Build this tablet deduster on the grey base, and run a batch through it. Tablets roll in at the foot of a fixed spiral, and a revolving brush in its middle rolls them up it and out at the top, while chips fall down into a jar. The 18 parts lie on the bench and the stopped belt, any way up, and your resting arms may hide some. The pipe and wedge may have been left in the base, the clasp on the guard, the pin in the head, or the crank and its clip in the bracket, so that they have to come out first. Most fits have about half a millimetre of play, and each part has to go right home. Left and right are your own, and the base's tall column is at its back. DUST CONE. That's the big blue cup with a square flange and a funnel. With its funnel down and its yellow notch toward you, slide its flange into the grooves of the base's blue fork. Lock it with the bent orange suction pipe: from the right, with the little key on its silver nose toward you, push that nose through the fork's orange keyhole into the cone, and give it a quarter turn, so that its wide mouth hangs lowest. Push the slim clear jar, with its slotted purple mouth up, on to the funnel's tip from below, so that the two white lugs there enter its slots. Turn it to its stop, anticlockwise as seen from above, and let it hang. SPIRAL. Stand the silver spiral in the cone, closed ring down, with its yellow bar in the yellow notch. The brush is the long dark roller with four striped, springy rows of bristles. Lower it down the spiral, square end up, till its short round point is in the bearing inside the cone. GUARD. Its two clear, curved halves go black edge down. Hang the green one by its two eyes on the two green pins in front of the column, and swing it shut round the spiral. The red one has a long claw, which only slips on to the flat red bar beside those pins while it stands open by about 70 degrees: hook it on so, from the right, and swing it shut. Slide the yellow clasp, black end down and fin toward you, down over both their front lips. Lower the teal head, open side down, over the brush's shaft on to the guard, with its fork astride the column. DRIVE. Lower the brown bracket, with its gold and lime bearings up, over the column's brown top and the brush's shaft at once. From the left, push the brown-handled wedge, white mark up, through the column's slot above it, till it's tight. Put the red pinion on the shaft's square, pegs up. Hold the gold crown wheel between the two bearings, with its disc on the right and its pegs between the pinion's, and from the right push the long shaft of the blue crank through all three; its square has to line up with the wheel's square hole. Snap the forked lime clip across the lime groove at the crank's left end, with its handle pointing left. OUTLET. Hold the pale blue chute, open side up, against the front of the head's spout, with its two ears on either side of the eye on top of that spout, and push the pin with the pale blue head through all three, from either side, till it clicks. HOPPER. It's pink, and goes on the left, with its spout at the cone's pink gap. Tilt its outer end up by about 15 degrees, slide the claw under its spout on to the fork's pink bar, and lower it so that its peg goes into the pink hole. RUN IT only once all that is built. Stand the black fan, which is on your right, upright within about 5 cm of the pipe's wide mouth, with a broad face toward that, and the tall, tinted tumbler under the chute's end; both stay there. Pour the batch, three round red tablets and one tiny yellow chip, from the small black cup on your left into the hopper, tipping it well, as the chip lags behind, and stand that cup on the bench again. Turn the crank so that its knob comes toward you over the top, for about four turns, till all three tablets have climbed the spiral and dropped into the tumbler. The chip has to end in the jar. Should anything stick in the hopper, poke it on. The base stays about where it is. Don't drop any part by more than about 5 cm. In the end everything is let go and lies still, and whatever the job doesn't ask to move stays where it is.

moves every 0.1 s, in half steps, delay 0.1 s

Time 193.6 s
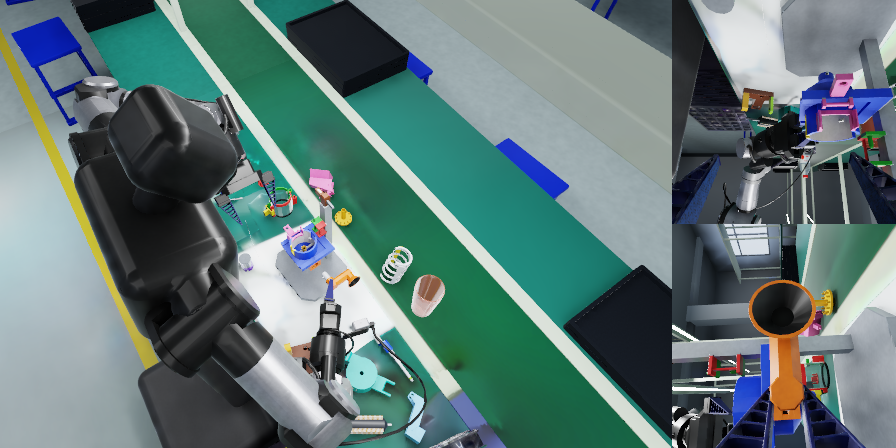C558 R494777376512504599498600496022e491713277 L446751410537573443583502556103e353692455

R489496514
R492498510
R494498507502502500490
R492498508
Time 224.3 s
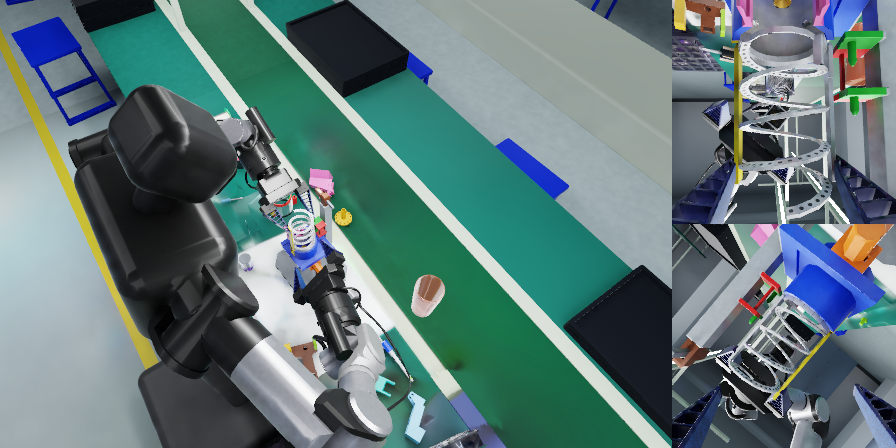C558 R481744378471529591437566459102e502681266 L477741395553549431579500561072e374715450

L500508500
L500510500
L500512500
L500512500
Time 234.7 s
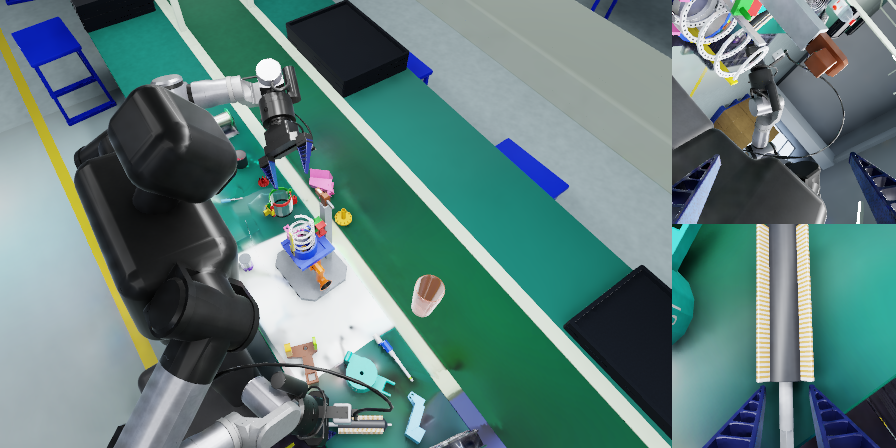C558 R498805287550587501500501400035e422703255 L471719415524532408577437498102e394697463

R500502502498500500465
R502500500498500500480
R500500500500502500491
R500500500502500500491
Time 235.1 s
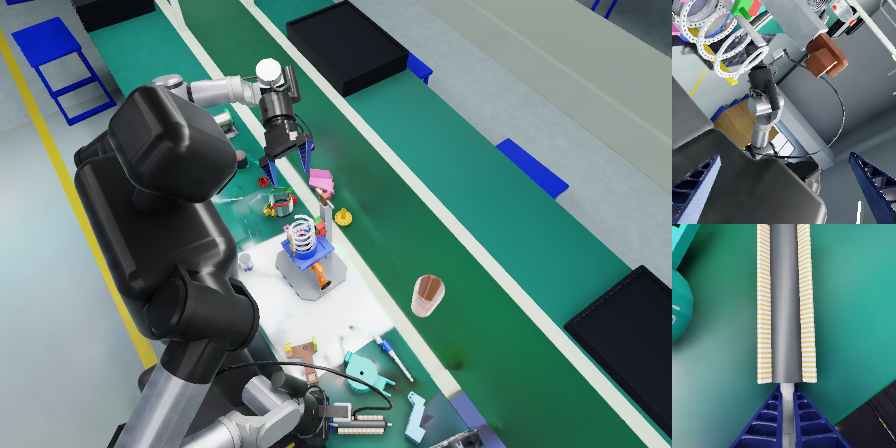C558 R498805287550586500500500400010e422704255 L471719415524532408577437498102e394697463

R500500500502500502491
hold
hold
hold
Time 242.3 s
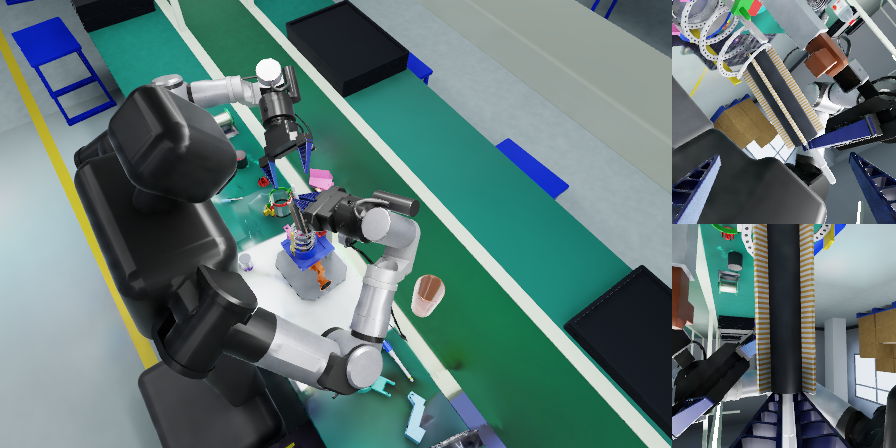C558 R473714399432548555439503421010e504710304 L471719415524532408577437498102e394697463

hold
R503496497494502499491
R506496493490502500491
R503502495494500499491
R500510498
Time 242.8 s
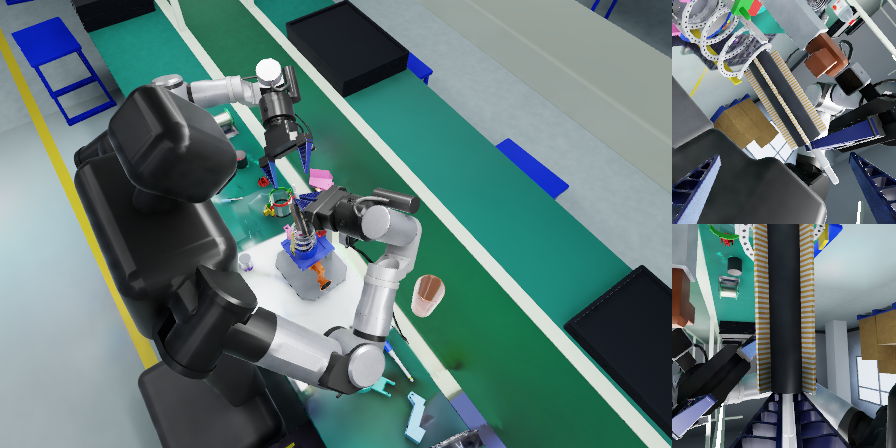C558 R474713399432550554438500421010e505709304 L471719415524532408577437498102e394697463

R500512498
R500516498
R502518498
R502520498
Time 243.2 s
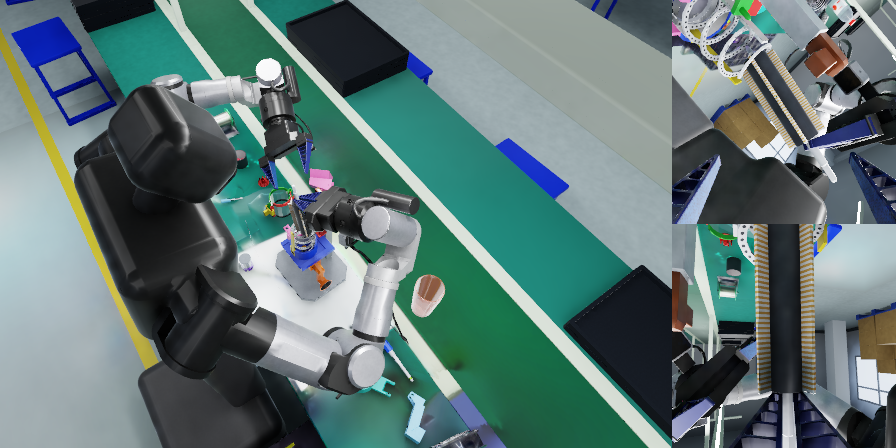C558 R473714399432550554439501421010e505709304 L471719415524532408577437498102e394697463

R504520499
R500500500500500500491
hold
hold
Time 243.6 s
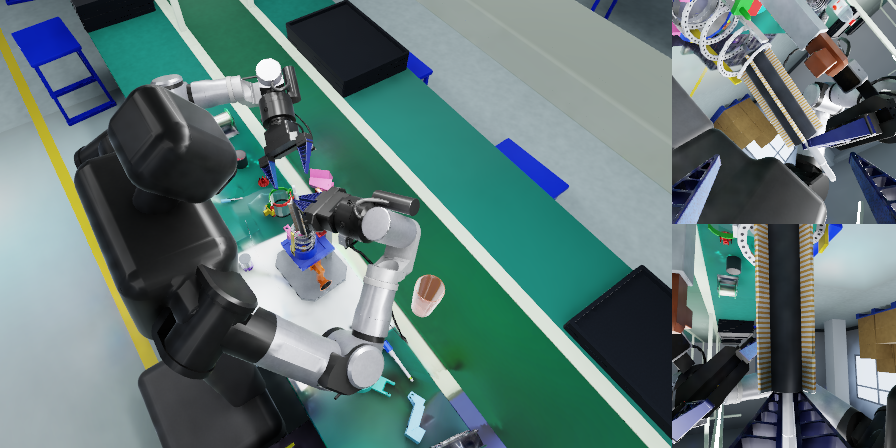C558 R473714399432549554438501421010e504710304 L471719415524532408577437498102e394697463

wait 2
R500500500
R500496498502502502491
R500498498
R500500500
R498502500
R498504500
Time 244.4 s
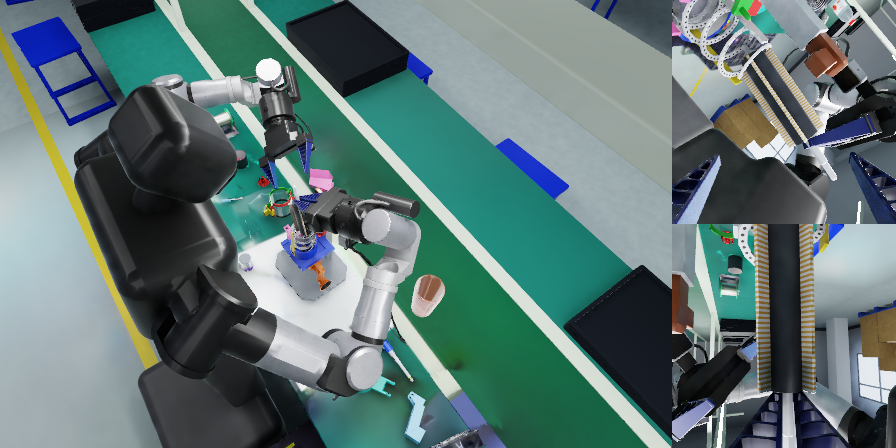C558 R473714399432548555438501422010e504710303 L471719415524532408577437498102e394697463

R498504500
R498506500
R498508500
R500508498
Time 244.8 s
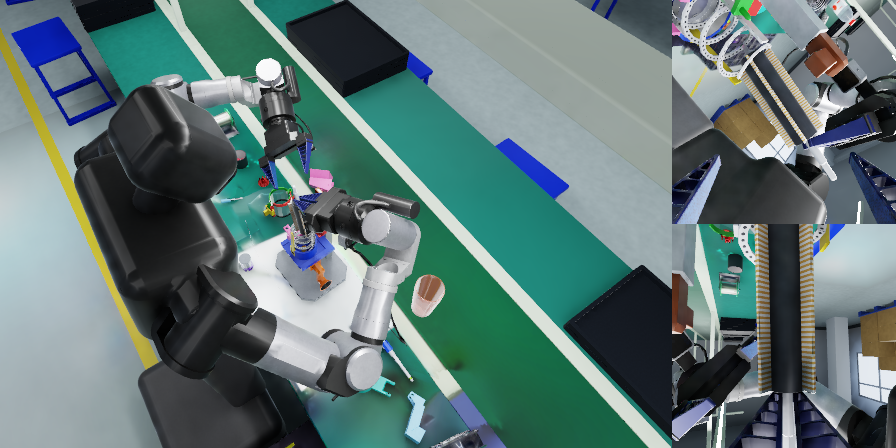C558 R473714399432548555438501422010e504710303 L471719415524532408577437498102e394697463

R500510498
R500510498
R500516498
R500520498
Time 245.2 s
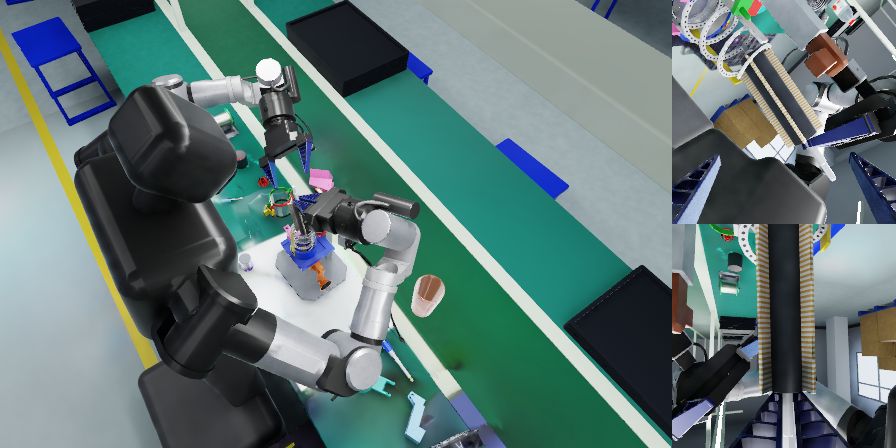C558 R473714399432547555438502422010e503711303 L471719415524532408577437498102e394697463

R500500500500500500491
R500500500
hold
hold
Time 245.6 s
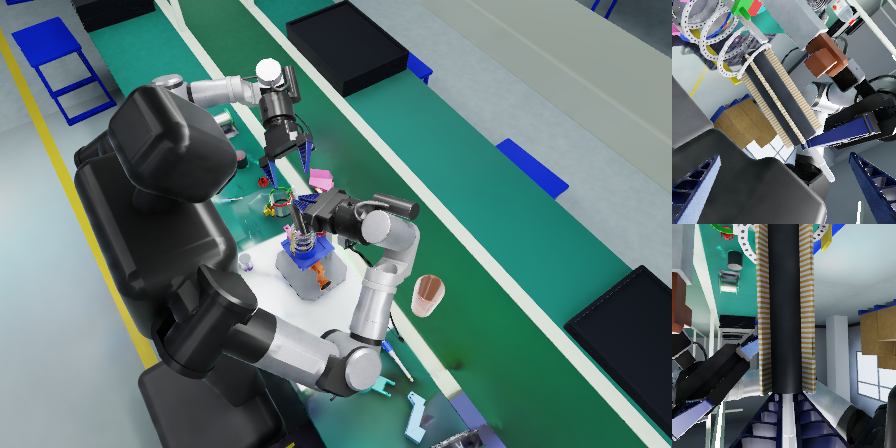C558 R473715399431547556438502422010e503711303 L471719415524532408577437498102e394697463

hold
R500500498
R501496496500502502491
R500498498
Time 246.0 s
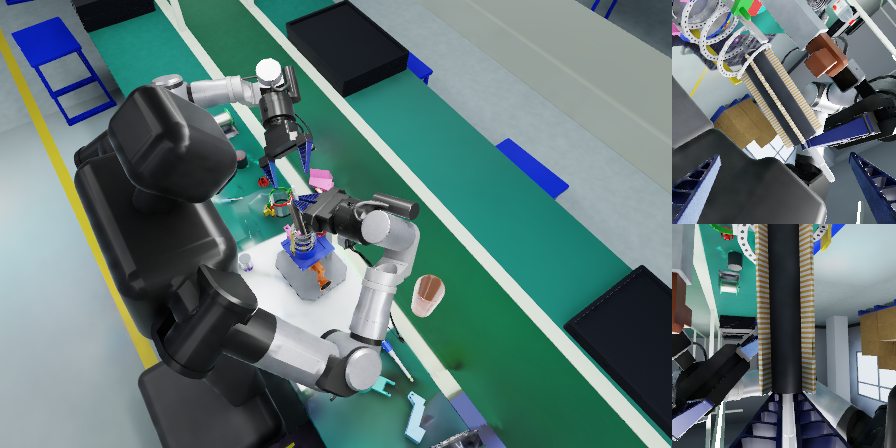C558 R473715399432547556438502422010e503711303 L471719415524532408577437498102e394697463

R500500500
R500502500
R498504500
R498504500
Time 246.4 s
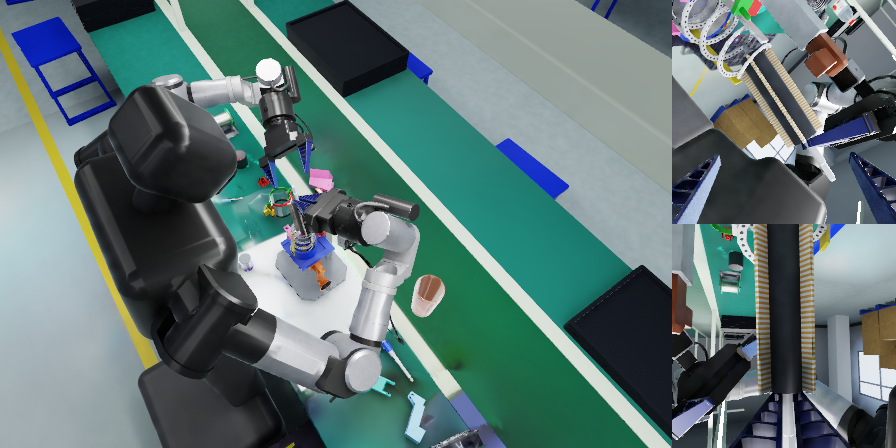C558 R473714399432547556437502422010e503711303 L471719415524532408577437498102e394697463

R500506498
R498508498
R500508498
R500510498
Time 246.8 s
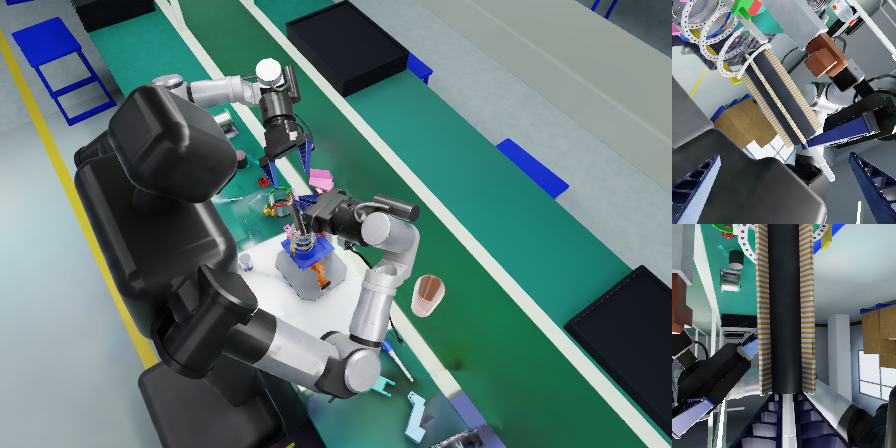C558 R473715399432546556437502422010e503711303 L471719415524532408577437498102e394697463

R500512498
R500516498
R500500500500500500491
hold
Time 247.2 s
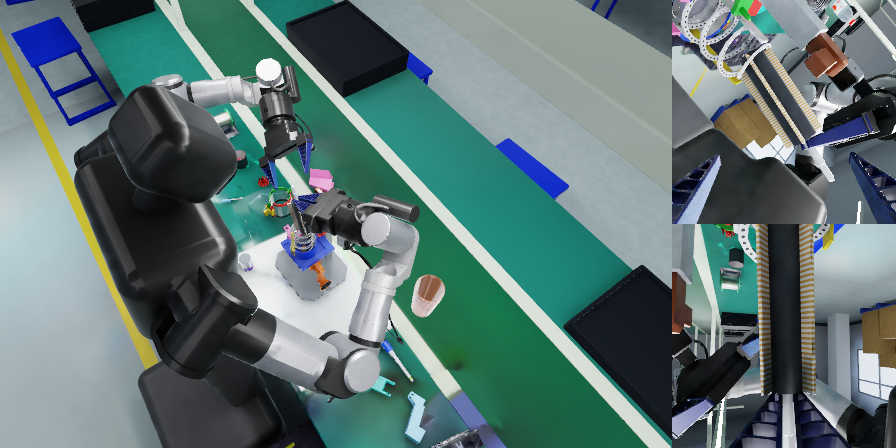C558 R473715399432546557437503422010e503712303 L471719415524532408577437498102e394697463

hold
hold
hold
R502500498
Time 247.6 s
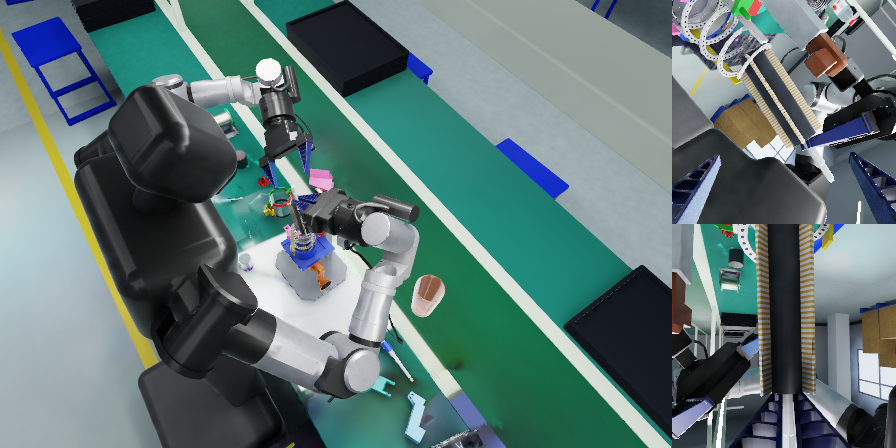C558 R473715399431546557437502422010e503712303 L471719415524532408577437498102e394697463

R503496497500500502491
R503498497
R502500498
R500502500
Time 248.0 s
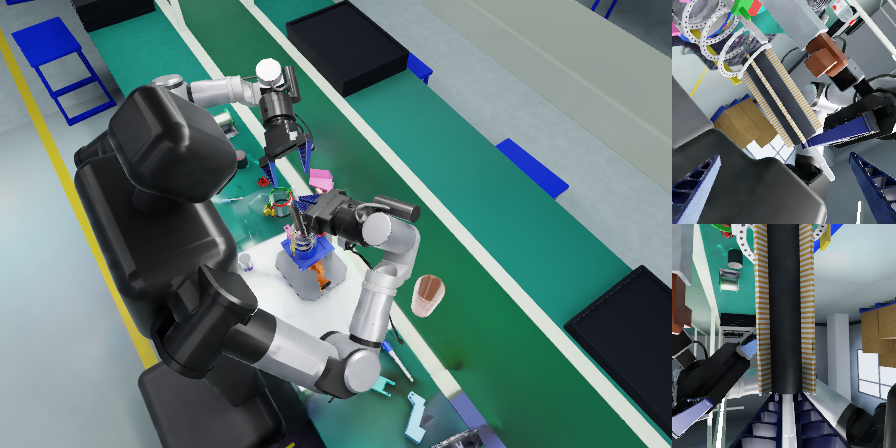C558 R473714399431546556437502422010e503711303 L471719415524532408577437498102e394697463

R500504500
R500506500
R500506500
R500508500
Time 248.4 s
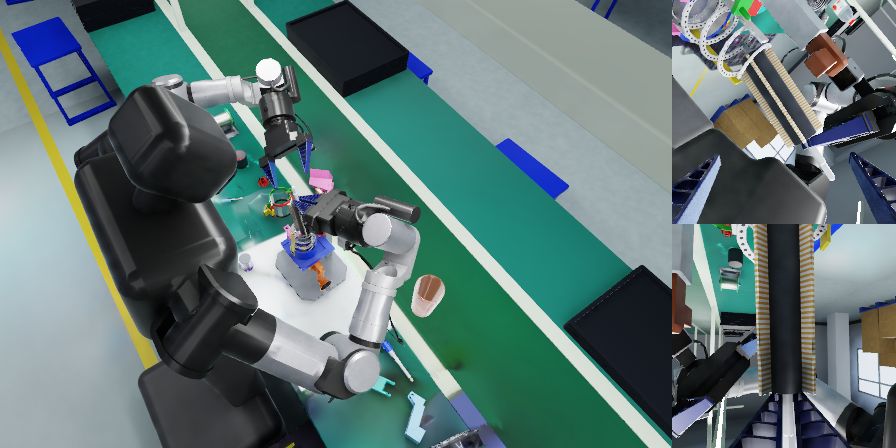C558 R473714399431546557438502422010e503712302 L471719415524532408577437498102e394697463

R500508500
R500510500
R500512498
R502516498
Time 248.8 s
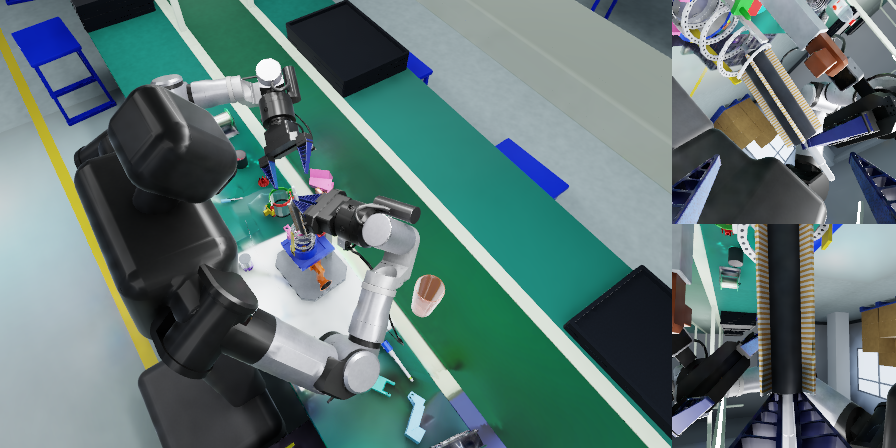C558 R473715399431545557438503422010e502712302 L471719415524532408577437498102e394697463

R500500500500500500491
hold
hold
hold
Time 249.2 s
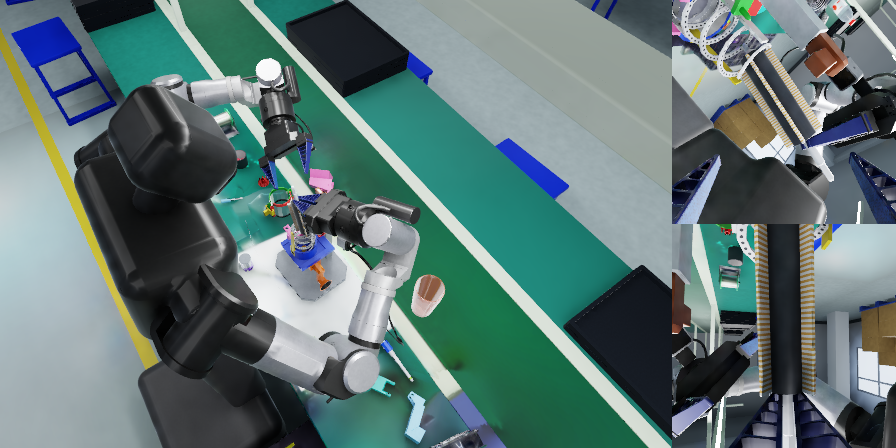C558 R473715399431545557438503422010e502712302 L471719415524532408577437498102e394697463

hold
R500500500
R500496498
R500498498
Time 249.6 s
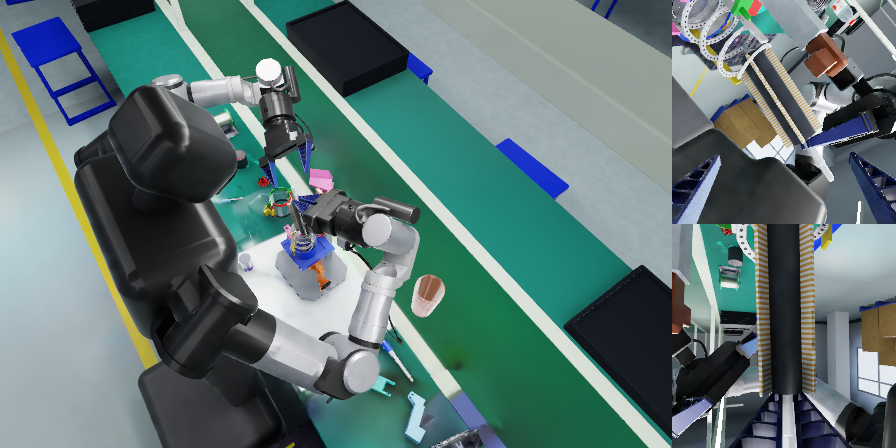C558 R473715399431545557437503422010e502712302 L471719415524532408577437498102e394697463

R500500500
R500502502
R500504502
R500504500
R500506500
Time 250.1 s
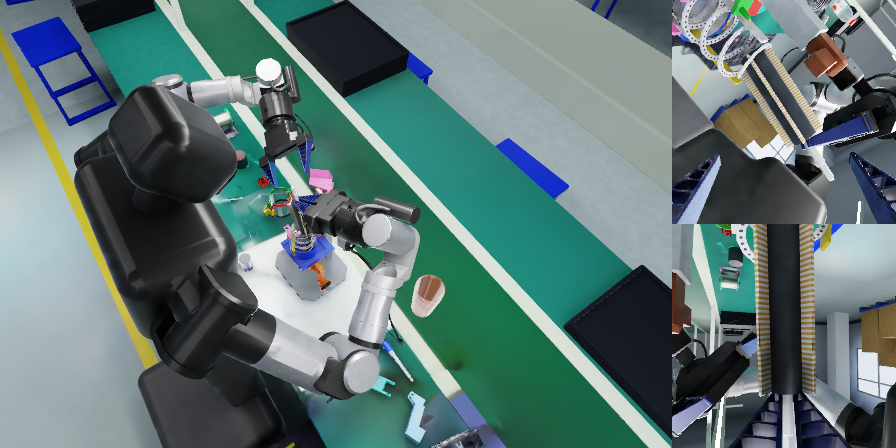C558 R473715399431545557438503422010e502712302 L471719415524532408577437498102e394697463

R500508500
R500508500
R500510500
R500510500
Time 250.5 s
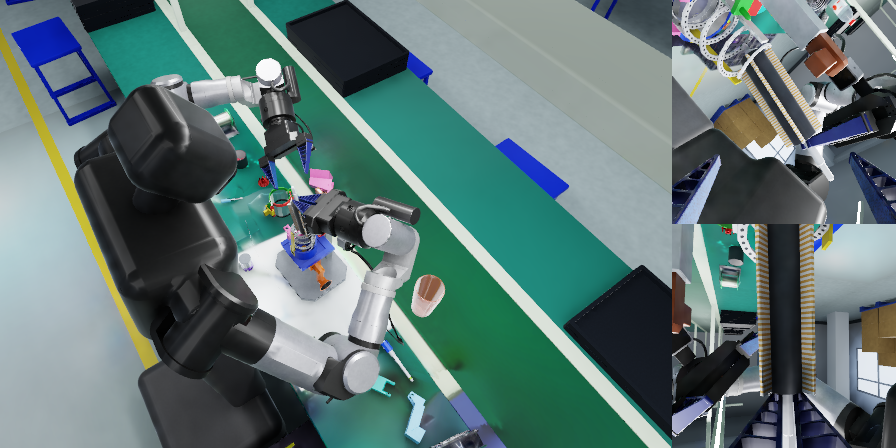C558 R473715399431545557438504422010e502712302 L471719415524532408577437498102e394697463

R500516500
R500520500
R500500500500500500491
R500500500
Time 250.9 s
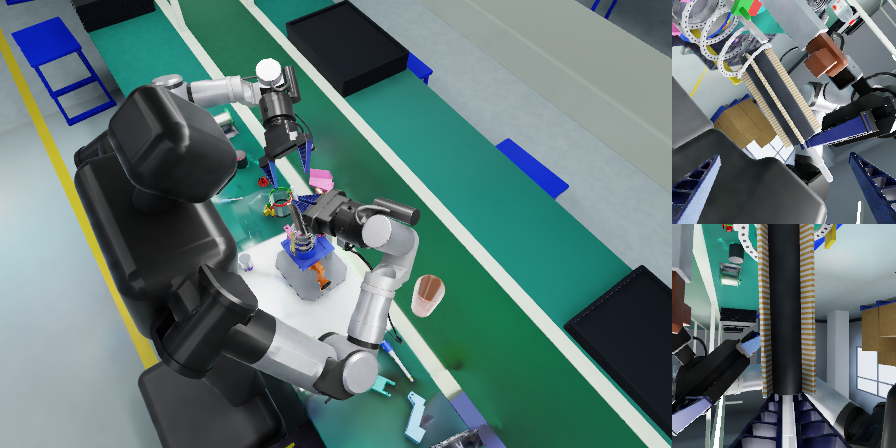C558 R473715399431544557438504422010e502713302 L471719415524532408577437498102e394697463

hold
hold
hold
hold
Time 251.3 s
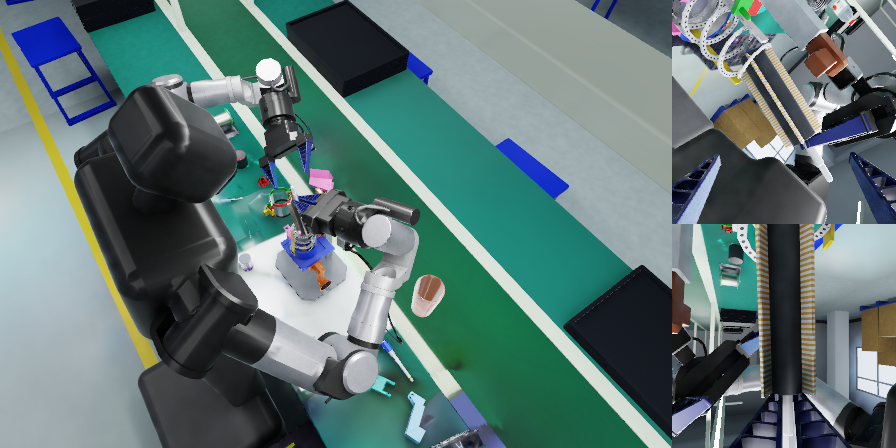C558 R473715399431544557438504422010e502712302 L471719415524532408577437498102e394697463

R502500498
R503496495498502502491
R503496495
R501500496
hold
R498502498
